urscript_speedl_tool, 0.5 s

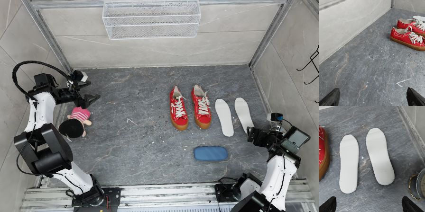R 431 767 346, -2 63 78, 98 17 -11, 83. L -301 674 503, 72 42 56, 60 4 -80, 89. Camera 900, 0 85 53, 100 1 0

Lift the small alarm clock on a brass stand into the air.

speedl(in_tool([-0.098, 0.183, -0.087, -0.59, 0.50, 0.19]), a=5) # right
rq_move(10) # right
speedl(in_tool([0.000, 0.000, 0.000, 0.00, 0.00, 0.00]), a=5) # left
rq_move(13) # left
